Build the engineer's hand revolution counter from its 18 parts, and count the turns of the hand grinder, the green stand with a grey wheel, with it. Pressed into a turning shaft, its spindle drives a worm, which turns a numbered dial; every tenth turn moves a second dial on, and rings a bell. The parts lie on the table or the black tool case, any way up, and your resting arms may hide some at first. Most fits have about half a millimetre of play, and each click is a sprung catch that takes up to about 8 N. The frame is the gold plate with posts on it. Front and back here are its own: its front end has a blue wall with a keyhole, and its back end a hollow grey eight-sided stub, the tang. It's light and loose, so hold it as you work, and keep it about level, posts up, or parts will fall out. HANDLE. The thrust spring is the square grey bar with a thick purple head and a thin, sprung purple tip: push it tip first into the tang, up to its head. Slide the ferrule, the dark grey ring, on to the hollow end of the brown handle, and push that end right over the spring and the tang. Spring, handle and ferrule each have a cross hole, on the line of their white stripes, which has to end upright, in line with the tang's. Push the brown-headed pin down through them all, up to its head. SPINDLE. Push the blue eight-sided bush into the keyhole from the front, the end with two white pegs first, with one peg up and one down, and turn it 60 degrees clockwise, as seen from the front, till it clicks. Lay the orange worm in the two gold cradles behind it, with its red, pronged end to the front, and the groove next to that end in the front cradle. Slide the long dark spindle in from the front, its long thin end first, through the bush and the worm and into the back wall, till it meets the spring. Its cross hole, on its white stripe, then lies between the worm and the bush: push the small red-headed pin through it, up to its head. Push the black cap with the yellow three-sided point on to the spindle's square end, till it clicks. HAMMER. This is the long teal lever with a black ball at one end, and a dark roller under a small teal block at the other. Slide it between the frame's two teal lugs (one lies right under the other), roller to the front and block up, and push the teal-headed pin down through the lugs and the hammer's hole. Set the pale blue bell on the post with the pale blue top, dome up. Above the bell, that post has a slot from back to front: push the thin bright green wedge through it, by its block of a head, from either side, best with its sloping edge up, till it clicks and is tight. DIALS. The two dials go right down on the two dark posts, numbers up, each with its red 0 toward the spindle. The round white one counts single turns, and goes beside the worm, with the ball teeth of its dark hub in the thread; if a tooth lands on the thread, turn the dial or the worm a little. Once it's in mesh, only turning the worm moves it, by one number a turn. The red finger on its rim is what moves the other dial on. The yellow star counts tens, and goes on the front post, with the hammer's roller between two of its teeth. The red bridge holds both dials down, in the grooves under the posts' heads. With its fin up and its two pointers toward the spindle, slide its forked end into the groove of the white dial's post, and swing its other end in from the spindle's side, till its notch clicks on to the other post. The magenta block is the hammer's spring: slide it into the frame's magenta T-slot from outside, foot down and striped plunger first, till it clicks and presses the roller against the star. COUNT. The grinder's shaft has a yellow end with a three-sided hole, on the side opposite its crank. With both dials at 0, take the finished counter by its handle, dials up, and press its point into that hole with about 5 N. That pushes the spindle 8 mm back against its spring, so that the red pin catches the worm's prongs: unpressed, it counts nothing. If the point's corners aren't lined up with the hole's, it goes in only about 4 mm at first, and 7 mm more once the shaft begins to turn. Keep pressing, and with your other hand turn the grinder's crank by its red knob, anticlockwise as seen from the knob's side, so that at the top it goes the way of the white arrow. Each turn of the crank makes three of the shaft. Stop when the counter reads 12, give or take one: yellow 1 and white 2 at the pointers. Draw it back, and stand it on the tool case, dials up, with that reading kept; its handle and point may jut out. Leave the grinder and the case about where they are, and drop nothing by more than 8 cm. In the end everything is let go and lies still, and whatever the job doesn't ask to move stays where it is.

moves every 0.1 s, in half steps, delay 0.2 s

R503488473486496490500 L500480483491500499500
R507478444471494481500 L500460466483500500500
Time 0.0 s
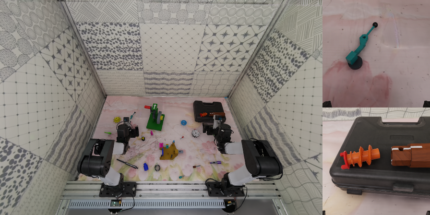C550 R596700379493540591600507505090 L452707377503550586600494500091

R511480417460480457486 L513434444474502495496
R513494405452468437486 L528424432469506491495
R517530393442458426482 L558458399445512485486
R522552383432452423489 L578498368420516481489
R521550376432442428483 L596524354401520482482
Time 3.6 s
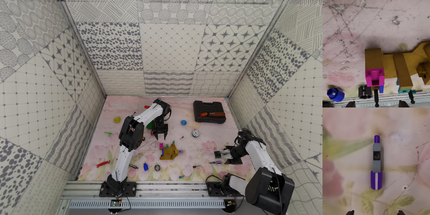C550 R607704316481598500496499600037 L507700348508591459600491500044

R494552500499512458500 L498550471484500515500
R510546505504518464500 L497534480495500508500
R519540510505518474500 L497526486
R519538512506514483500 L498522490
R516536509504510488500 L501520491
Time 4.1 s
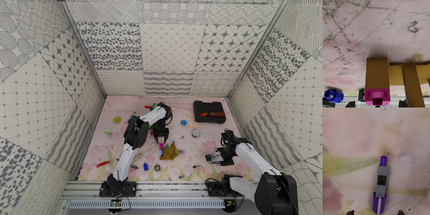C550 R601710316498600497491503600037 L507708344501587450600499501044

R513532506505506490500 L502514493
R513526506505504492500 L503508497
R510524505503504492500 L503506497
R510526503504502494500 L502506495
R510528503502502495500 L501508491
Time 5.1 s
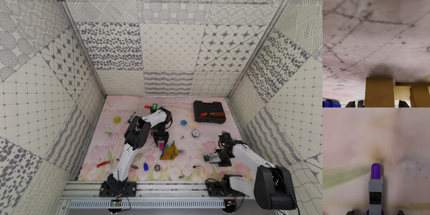C550 R602718317502600498496502600037 L507715341500586449600501501044

R507510497502500493500 L502490499
R507510497502502493500 L503488501
R507508497 L501488502
R504502500 L501490502
R503500503 L500494500
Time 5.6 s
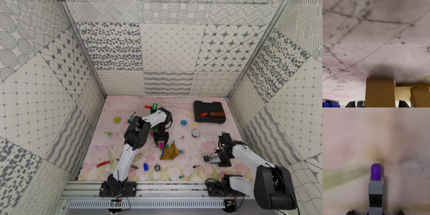C550 R603719316504600499497502600037 L507715341500587450600501501044

hold
hold
hold
hold
hold
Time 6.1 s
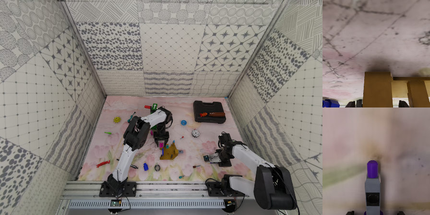C550 R604719317506600499498501600037 L508713341501587451600500501044

hold
R499500498499498503462 L498502501498500501460
R499500498499498503462 L498502501498500501460
R499500498499498503485 L498502501498500501478
R497500497499498503485 L498502501498500501477
R497500497499498503485 L498502501498500501477
hold
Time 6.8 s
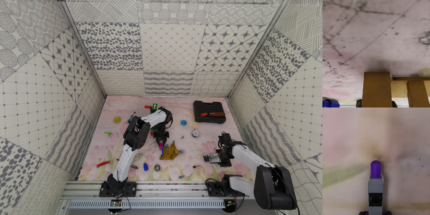C550 R604719317506600499498501600015 L508713341501587451600500501024

hold
hold
hold
hold
R494476496498504501490
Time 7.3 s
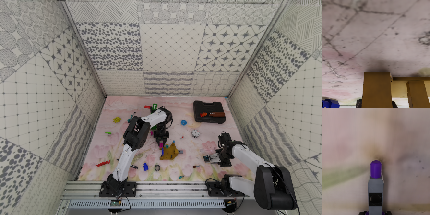C550 R603719317505600499497501600015 L508713341501587451600500501024

R491454493496506500490
R468444512498508501490
R446446533505510502490
R446464533505512502490
R440478534503514503490
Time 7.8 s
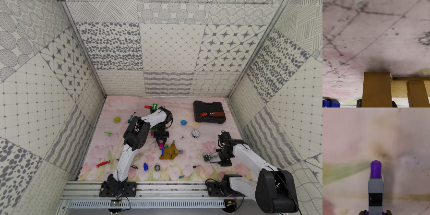C550 R601714317504600498496502600015 L508713342500587451600500501024

R433486538501514502490
R420484548503512503490
R439486542506512504490
R438494545508512505490
R431500550510510505490
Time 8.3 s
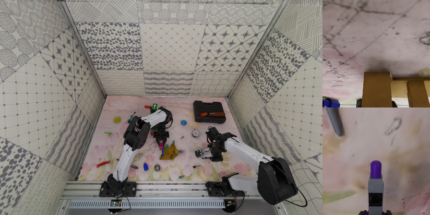C550 R588710322503600497496503600015 L508713341500587451600500501024

R435502548510506505490
R434504551511506507490
R438506549511508507490
R450504543510506505490
R453506539510504505490
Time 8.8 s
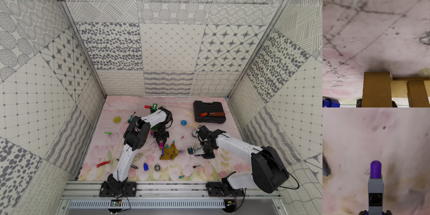C550 R578712326503600498497503600015 L508713341500587451600500501024

R456506536508506505490
R462504534508504505490
R462504534508504505490
R463504531508504505490
R466502530508504503490
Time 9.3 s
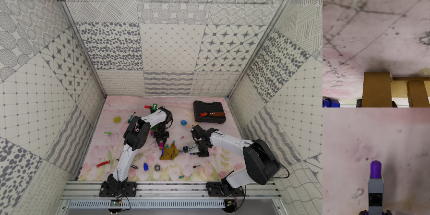C550 R572714329502600498497502600015 L508713341500587451600500501024

R467500525508504503490
R466498524508504503490
R466498524508504503490
R466498524508504503490
R466498524508504503490
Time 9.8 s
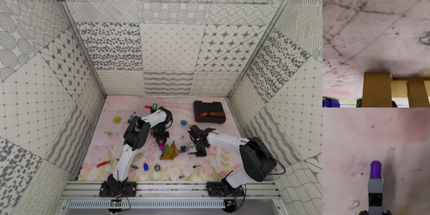C550 R568715330502600498497502600015 L508713341500587451600500501024

R465496522508504503490
R470496522508502503490
R476496522508504503490
R481498522506504504490
R483498522506504504490
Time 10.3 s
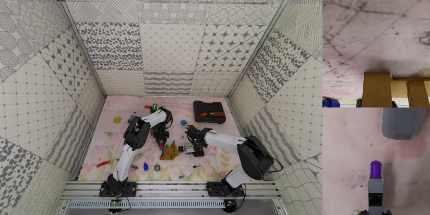C550 R565715330502600498497502600015 L508713341500587451600500501024

R483498522506502504490
R483496522508502503490
R486496518506502504490
R490498512
R496500506
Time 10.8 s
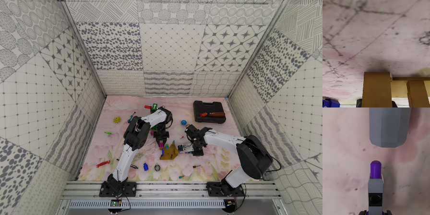C550 R564715332501600500498500600015 L508713341500587451600500501024

hold
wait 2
R495500498
R489500498497502499490
R486500497
R491500499
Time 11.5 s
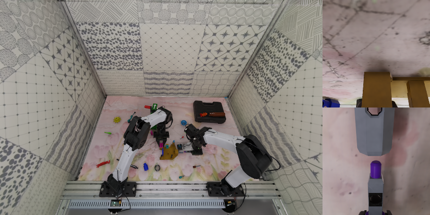C550 R562715333500600501498499600015 L508713341500587451600500501024

R497500497
R500502496
R500502496
R498500494
R498500494
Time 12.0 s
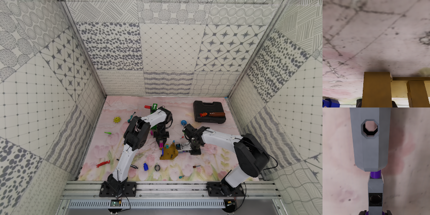C550 R561715333500600501499499600015 L508713341501587451600500501024

R498498494
R498496494
R497496497
R497496499
R497500499
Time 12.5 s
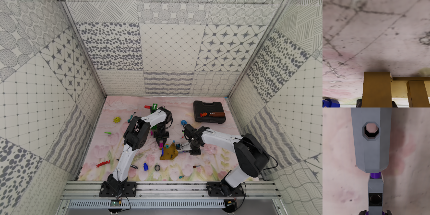C550 R560715333500600501500499600015 L508713341501587451600500501024

hold
hold
R499500498
R495500498
R493500498
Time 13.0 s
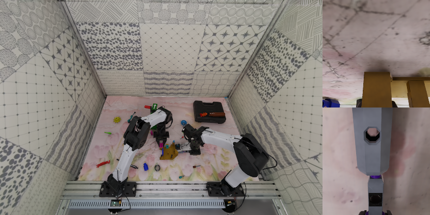C550 R560715333500600500499500600015 L508713341501587451600500501024

R493500498
hold
hold
hold
hold
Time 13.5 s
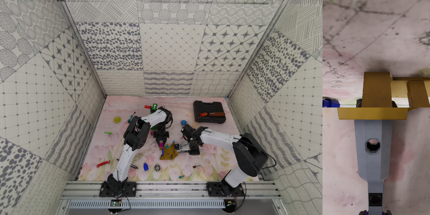C550 R559715333500600500499500600015 L508713341501587451600500501024

hold
R501502497499500503490
R499502498
R497502499
R497504499
R497504499
R497504499
R499502496
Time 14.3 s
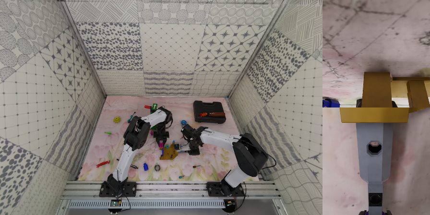C550 R558715332499600500499500600015 L508713341501587451600500501024

R499502496
R497500497
R497500499
R498498501
R496500501
R496502501
R496502501
R496502500
R496502500
R496502500
R496502500
hold
R499502498
R500500500
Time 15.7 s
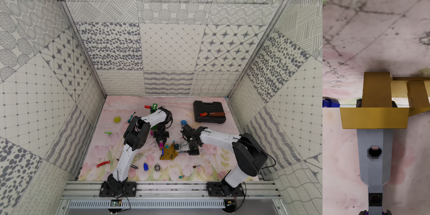C550 R558715332499600500500500600015 L508713341501587451600500501024

R500502500
R498502501
hold
R497504499
R497504497
R495502498
R495500498
R495500498
R496500500
R496500500
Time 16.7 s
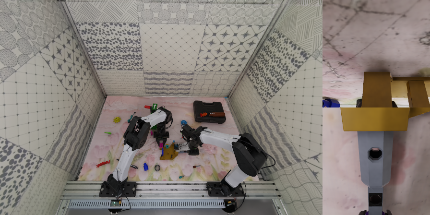C550 R557715332500600500500500600015 L508713341501587451600500501024

R499500503
R501502502
R499500503
R500502500
hold
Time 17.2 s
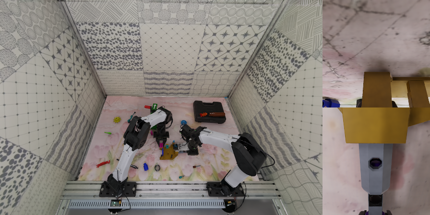C550 R556715332499600500499500600015 L508713341501587451600500501024

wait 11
R494500500
R483500500
R477500500
R474500499
R478500500
R480500499
R478500500
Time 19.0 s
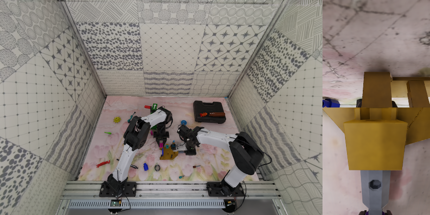C550 R552715332498600500499500600015 L508713341501587451600500501024

R478500500
R475498503500498504490 L508504503503500497490
R472496506502498510490 L517508506504498494490
R464494507501498515490 L523512510505498490490
R454492509503496520490 L531514514508496486490
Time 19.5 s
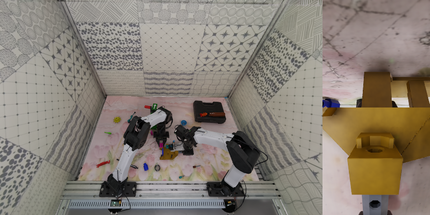C550 R549715332498600500499500600015 L508713341501587451600500501024

R444488511503496525490 L540514515508496482490
R432486513505496530490 L549512516507494480490
R422480515506494534490 L556510517508494476490
R410476517507494540490 L565510518508494471490
R411474519507494540490 L563510519509492473490
R412474521506494538490 L562510517509492473490
R412476521506494538490 L563510519509492473490
R412476523506494538490 L563510519509492473490
R430482518505494530490 L549512516507494478490
R446488514505496524490 L537512514507496485490
R455492511503496520490 L530514512506496487490
R457492510503496518490 L530514512506496487490
R465494509501498515490 L523510510505498490490
R472496506502498512490 L518508508503498492490
R478496504502498510490 L513506506502498495490
R484498502500498506490 L511506507
R490498502500498504490 L506502504503498497490
R496500500499500503490 L503502501502500499490
R499500498499500498490 L498500501501500502490
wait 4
R498500501500500500515 L500498500500500500514
R498500501500500500515 L500498500500500500512
R498500501500498500513 L500498500500500500511
R500494504 L503494503
R498492507 L504490505
R498492507 L504490505
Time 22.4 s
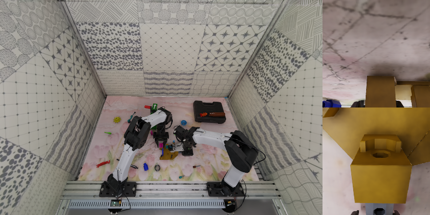C550 R549716331500600498499502600029 L507714341499586450600502501035

R498492505 L504490505
R500492504 L504490505
R504472499500500500500 L501470513
R511450494499498498500 L497448520500500500500
R521434505 L488442519503500501500
R534428517502496499500 L473450508501500504500
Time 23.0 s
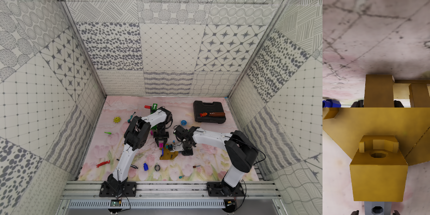C550 R548715332500600499499501600029 L508713342500587451600501501035

R553440533501496497505 L455472489500498506500
R566454543500494496505 L452474482503498503500
R561468537500494494500 L461476481507500502500
R560472539500492496505 L465476481513498499508
R561472541500492496505 L467480480515498499508
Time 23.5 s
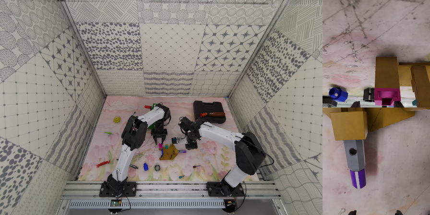C550 R554703339498600501499499600034 L503707343499587451600503503035

R567468552503492497500 L460482474513496499505
R551476538503494497500 L472484487513496499500
R552480536500494496505 L474486482515492501507
R555482537499494496505 L474488471517490500506
R563480549499494496500 L468488456518488502500
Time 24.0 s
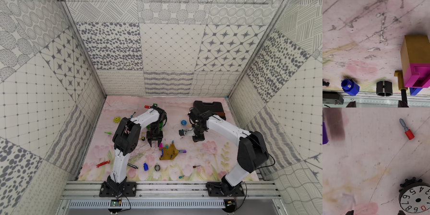C550 R565698350498600504499496600039 L497704337499590455600503505045

R553490538499496496500 L479486472517490500500
R550498535496494495505 L494488466519488499507
R552498536494494496505 L505496451519488499507
R562492549496496495500 L509498428517486500500
R553496538 L511494449516488498500
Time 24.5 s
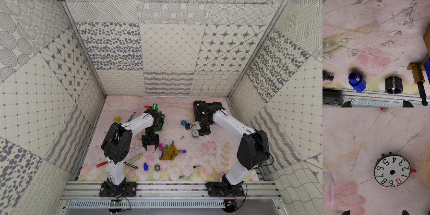C550 R574693359498600508498492600046 L491701329500593462599504512053

R550498535497496497505 L519496465516488496500
R552500536494494496505 L525502471514488497500
R562498549495496498500 L529508463510490498500
R553502538495498498500 L525504471507492497500
R551504534495496498500 L523502481509492495500
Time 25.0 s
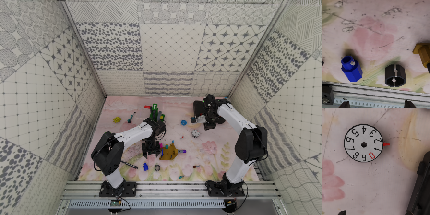C550 R585689370499599511498489599052 L493701317501595469599504517055

R550504535493496498500 L522502485509492495500
R558502546495496498500 L525504482507496495500
R550506535 L520502486507498495500
R548510531494498500500 L518504487505498496500
R550510535494498500500 L520504484506498498500
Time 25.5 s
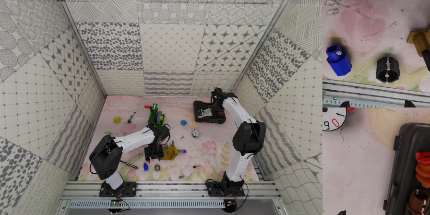C550 R596687382500599513499487599052 L498702313502596473598504519055

R558508546 L523502481506500498500
R561512547494500502500 L516502485505500496500
R550516537494500502500 L509502495
R534518521493498503500
R525518514491498504500
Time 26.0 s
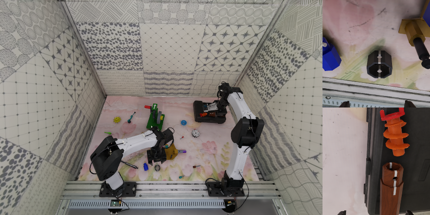C550 R608685393502599516500484599052 L501702310502597474598503518055

R520518514491498504500
R519520510491498504500
R517524504491500504500
R513524501491500505500
R512522504493500505500
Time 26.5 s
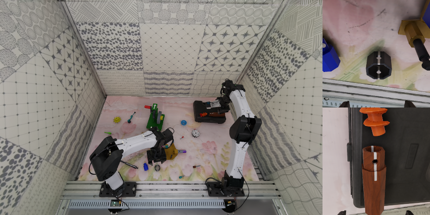C550 R613684399503598517499483598052 L501702310503597475598502519055

R511520507493500505500
R512522508493500505500
R508522505493500505500
R506524498493500505500
R502524495491500505500
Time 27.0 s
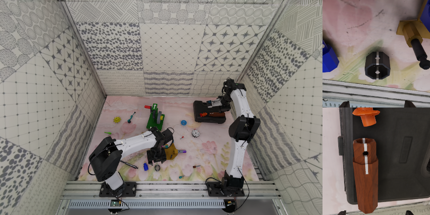C550 R616684401503598519499482598052 L501702310504597476598501519055

R502524493491500505500
R500524494493500505500
R502524495493500505500
R502524493491500505500
R502522493493500503500
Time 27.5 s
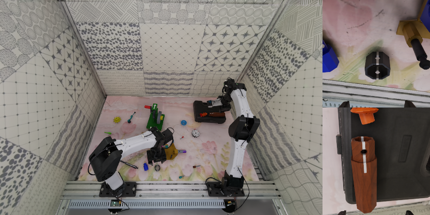C550 R616684401503598518499482598052 L501702310504597476598501519055

R500518496494500502500
R497510499
R497504499
R497504499
R499504498
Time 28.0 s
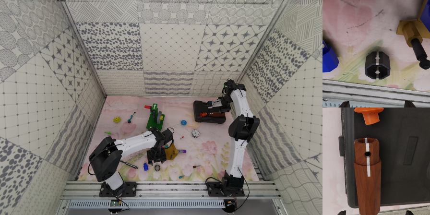C550 R616686401501599516500484599052 L501702310504597475598501519055

hold
hold
hold
hold
R494518500 L500522500
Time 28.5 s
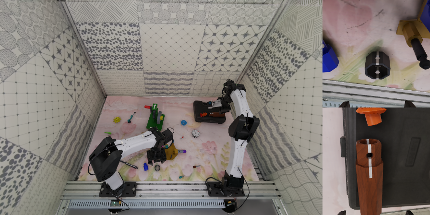C550 R616687401501599515500485599052 L501702310504597475598501519055

R489538500501498497500 L500542500
R490530502 L503540501
R494506513505500496500 L507542502
R495486521505500496500 L511542502
R495494515497500497500 L510546498
R496512506489500498500 L510542498
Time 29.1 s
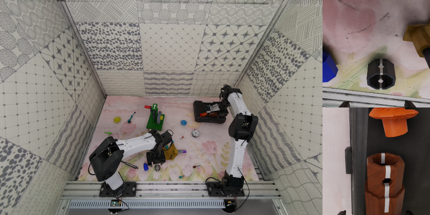C550 R616697399500600509499491600052 L500708309504597476598501519055

R495524493483500500500 L511534502
R496522489483500500500 L510530503
R496510489487500499500 L507526502
R497502493491500499500 L506526500
R496504491495500498500 L506526498
